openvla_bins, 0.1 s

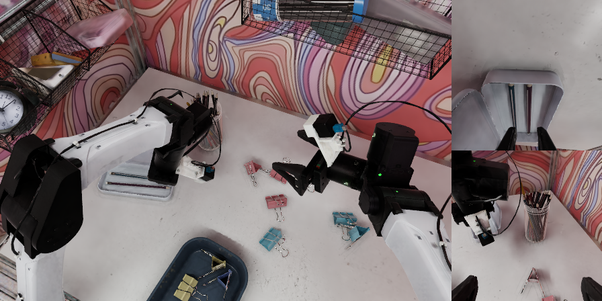R 137 0 595, -75 -32 57, 61 -67 43, 93. L -161 65 728, -31 47 82, -8 85 -52, 18. Camera 722, 0 -53 -85

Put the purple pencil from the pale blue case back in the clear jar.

128 128 128 128 128 128 255 129 128 128 128 128 128 49
